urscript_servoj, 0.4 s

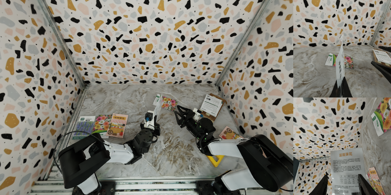R joints 21 89 21 65 -9 100, 364 -131 181, 86 51 -4, -12 13 -98, 50. L joints -57 98 34 60 -36 -12, 316 2 181, 93 -36 -7, -34 -93 17, 3. Camera -55 61 795, 64 -2 -77, -1 -100 1
servoj([0.3720, 1.5512, 0.3673, 1.1393, -0.1546, 1.7398]) # right
rq_move(122) # right
servoj([-0.9935, 1.7134, 0.5876, 1.0400, -0.6251, -0.2109]) # left
rq_move(247) # left

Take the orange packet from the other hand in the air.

servoj([0.3693, 1.5278, 0.3651, 1.1827, -0.1406, 1.7575]) # right
rq_move(121) # right
servoj([-0.9587, 1.7505, 0.6696, 1.0020, -0.5034, -0.5882]) # left
rq_move(255) # left
